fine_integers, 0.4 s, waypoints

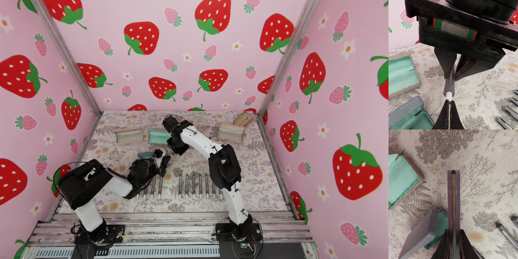R 370 -17 108, 23 12 -97, -67 -70 -25, 14. L 324 25 102, 75 -64 -20, -65 -76 0, 3. Camera -148 -78 893, 65 -3 -76, -2 -100 3
36954,-1662,10838,-27150,11039,-2428,1385,32368,2539,10168,20092,-7396,16454,290

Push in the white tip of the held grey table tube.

36086,-627,11148,-27092,10661,-1944,0,30935,4014,10795,20099,-7262,16520,332
